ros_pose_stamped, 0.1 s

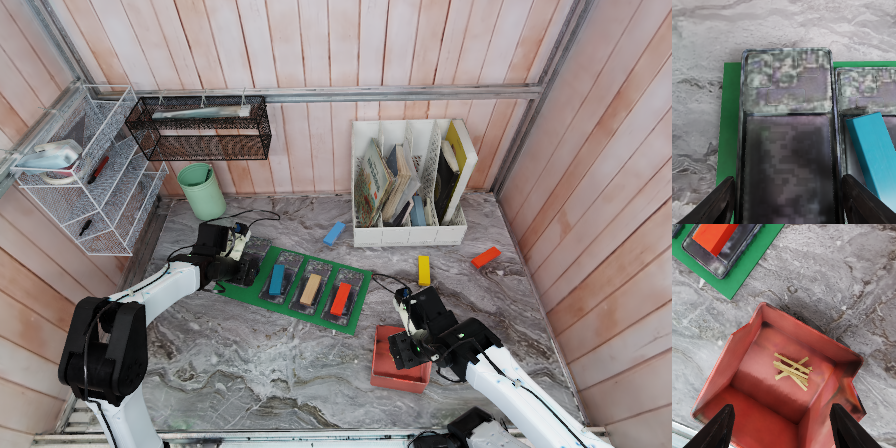R 196 -218 113, 35 17 -92, 25 -97 -8, 66. L 468 170 65, 51 -21 -83, -40 -92 -1, 75. Camera -77 -55 889, 63 -4 -78, -9 -100 -2
right_pose: {position: {x: 0.1957, y: -0.2181, z: 0.1131}, orientation: {x: -0.973, y: -0.114, z: -0.188, w: 0.064}}
right_gripper: {position: 0.0659}
left_pose: {position: {x: 0.4683, y: 0.1698, z: 0.0646}, orientation: {x: 0.937, y: -0.194, z: 0.286, w: 0.055}}
left_gripper: {position: 0.0755}

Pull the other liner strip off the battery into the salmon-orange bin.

right_pose: {position: {x: 0.2085, y: -0.2244, z: 0.1261}, orientation: {x: -0.974, y: -0.097, z: -0.198, w: 0.054}}
right_gripper: {position: 0.0673}
left_pose: {position: {x: 0.4680, y: 0.1699, z: 0.0533}, orientation: {x: 0.937, y: -0.191, z: 0.286, w: 0.057}}
left_gripper: {position: 0.0581}
